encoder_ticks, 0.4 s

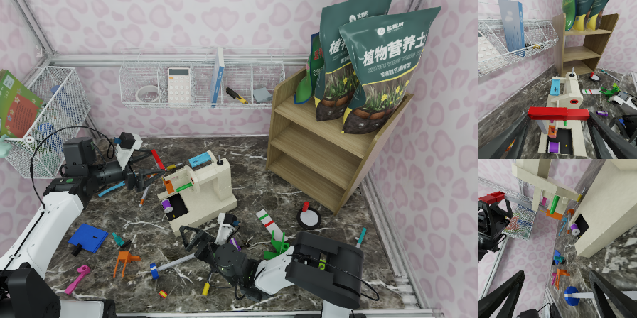R joints 68 101 32 60 22 74, 222 85 129, 68 72 -15, 14 -33 -94, 94. L joints 3 79 65 -18 57 28, 367 183 285, 51 -81 -29, -85 -53 0, 78. Camera -122 -55 879, 64 0 -77, -1 -100 -1
2824,3197,2416,2733,2294,2890,94,2084,2941,2785,1841,2692,2365,78

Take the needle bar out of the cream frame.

2824,3197,2416,2733,2294,2890,94,2110,2955,2833,1694,2663,2485,38
